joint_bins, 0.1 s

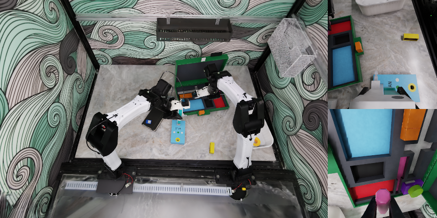R joints 16 119 101 -58 10 -86, 448 -203 98, 28 -11 -95, 94 20 26, 17. L joints -36 97 76 -39 36 48, 272 -16 169, -1 -71 -70, -100 5 -3, 39. Camera -159 45 956, 50 3 -86, 3 -100 -1

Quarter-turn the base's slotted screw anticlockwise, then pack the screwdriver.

130 140 140 125 134 130 3 128 128 128 128 128 128 72
